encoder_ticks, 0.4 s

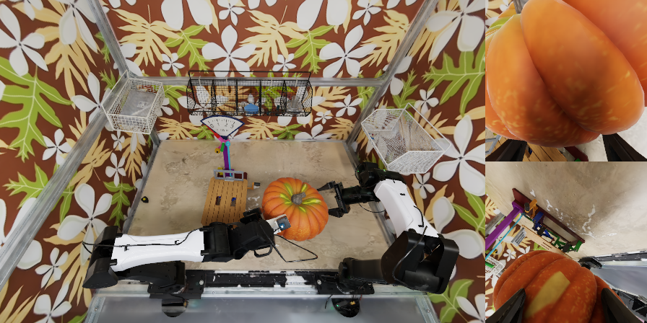R joints -12 78 63 -76 -51 48, 237 -221 203, 13 77 -62, -83 -26 -49, 75. L joints -79 69 54 -27 -31 10, 148 -15 225, 61 -53 -59, -79 -40 -46, 74. Camera -118 66 881, 63 0 -78, 0 -100 0
1912,2937,2760,1183,1465,2592,75,1145,2835,2667,1737,1697,2160,74

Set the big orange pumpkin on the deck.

2109,2905,2750,1375,1461,2876,75,1255,2679,2562,1718,1763,2250,75
